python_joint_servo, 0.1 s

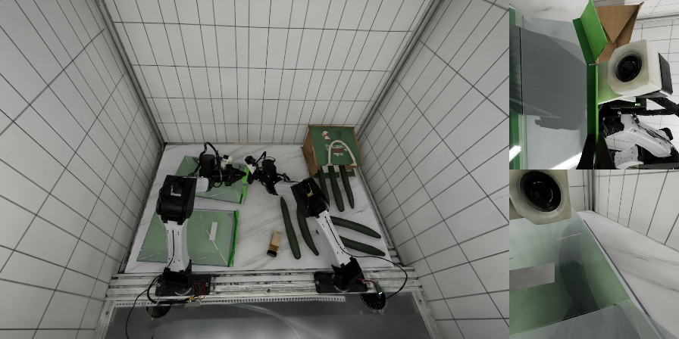R joints 29 154 103 39 -33 -5, 536 102 27, 45 87 -19, 89 -46 -2, 32. L joints -9 123 69 24 64 -58, 455 80 97, 23 -95 -21, -2 -22 97, 1. Camera -137 67 909, 61 -4 -79, -2 -100 3
right.servo_j([0.498, 2.681, 1.790, 0.674, -0.570, -0.093])
right.gripper.move(0.032)
left.servo_j([-0.155, 2.149, 1.210, 0.421, 1.120, -1.014])
left.gripper.move(0.001)

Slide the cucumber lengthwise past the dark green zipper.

right.servo_j([0.497, 2.682, 1.798, 0.673, -0.582, -0.110])
left.gripper.move(0.000)
